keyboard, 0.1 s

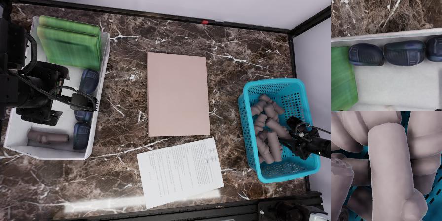R 605 634 2, -25 93 26, 74 1 67, 41. L -146 510 102, 23 96 16, -19 21 -96, 80. Camera 702, 22 97 14, 98 -22 0

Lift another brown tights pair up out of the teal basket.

R> a3 r11 x41 L> d9 r4 s1 i2 e1 l1
